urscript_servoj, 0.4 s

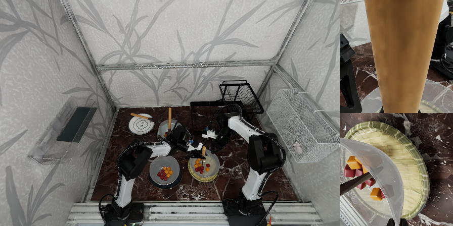R joints 8 106 80 -78 -24 -35, 268 -197 97, -29 37 -88, 57 -67 -47, 5. L joints -44 117 68 21 71 32, 221 -128 144, -45 -88 -15, -88 47 -9, 17. Camera -132 36 904, 67 1 -75, -3 -100 -4
servoj([0.1441, 1.8517, 1.3877, -1.3652, -0.4184, -0.6066]) # right
rq_move(240) # right
servoj([-0.7618, 2.0458, 1.1866, 0.3645, 1.2427, 0.5667]) # left
rq_move(210) # left

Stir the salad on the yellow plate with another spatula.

rq_move(251) # right
servoj([-0.7791, 1.9948, 1.1371, 0.3364, 1.2296, 0.2433]) # left
rq_move(255) # left
